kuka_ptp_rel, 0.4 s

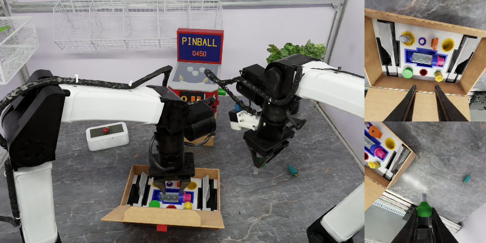R joints 33 74 69 -80 0 -2, 185 -188 167, 7 5 -100, 56 -83 0, 27. L joints -61 99 78 -67 -3 -62, 165 26 102, 4 -1 -100, 1 -100 1, 34. Camera -357 22 678, 81 -3 -58, -4 -100 0

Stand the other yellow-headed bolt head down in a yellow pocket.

R: GRIP(16.4)
L: PTP_REL {A1 -2.04, A2 3.03, A3 0.96, A4 1.93, A5 -0.09, A6 -3.83}
L: GRIP(34.0)
